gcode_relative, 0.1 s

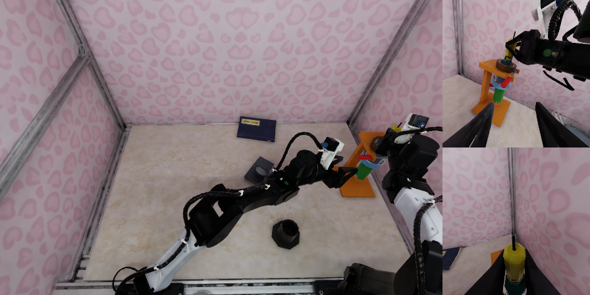R 400 -472 310, 91 -38 -14, -38 -92 -1, 27. L 324 -320 242, 25 -97 0, -92 -23 32, 65. Camera -108 85 871, 63 -1 -78, -1 -100 0

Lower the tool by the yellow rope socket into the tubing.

T1 G91 G1 X0.3 Y0.1 Z0.8 A0.0 B0.0 C0.0 S0.0
T2 G91 G1 X0.0 Y0.0 Z0.0 A0.0 B0.0 C0.0 S66.0
